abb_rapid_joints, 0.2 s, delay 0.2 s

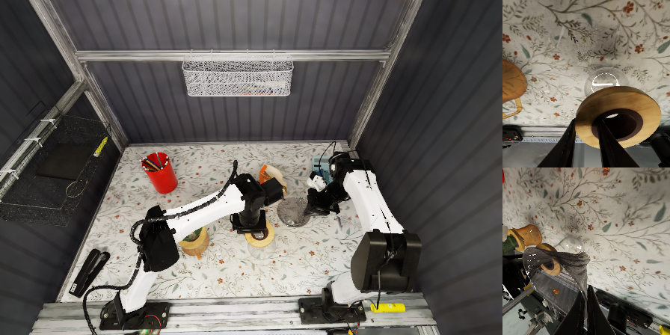R joints -4 87 76 -81 -27 -4, 254 -247 176, 0 46 -89, -1 -89 -46, 4. L joints -58 125 119 -85 0 -59, 218 -52 126, -1 2 -100, 1 -100 -3, 29. Camera -127 -57 884, 63 -1 -77, -3 -100 -1
T_ROB_R: MoveAbsJ [-4.2,86.8,75.9,-81.3,-27.3,-3.8], vmax, fine, tool0;
T_ROB_R: g_MoveTo 4.4;
T_ROB_L: MoveAbsJ [-58.3,125.0,118.7,-85.2,0.0,-59.1], vmax, fine, tool0;
T_ROB_L: g_MoveTo 28.6;

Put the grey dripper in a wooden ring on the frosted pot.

T_ROB_R: MoveAbsJ [-5.5,84.8,77.8,-85.1,-28.7,-5.4], vmax, fine, tool0;
T_ROB_R: g_MoveTo 0.0;
T_ROB_L: MoveAbsJ [-59.5,124.3,119.1,-84.5,0.3,-60.0], vmax, fine, tool0;
T_ROB_L: g_MoveTo 0.0;
